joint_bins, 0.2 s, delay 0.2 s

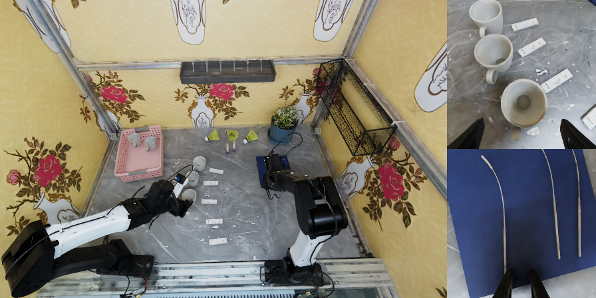R joints 11 99 47 -13 11 17, 361 -269 20, 45 -12 -88, -15 -99 5, 19. L joints -41 64 27 -10 -8 -8, 240 120 91, 60 -35 -72, -50 -86 0, 83. Camera -141 -87 878, 63 5 -77, 5 -100 -3

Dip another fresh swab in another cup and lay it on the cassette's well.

128 128 128 128 128 127 54 128 128 128 128 128 128 231
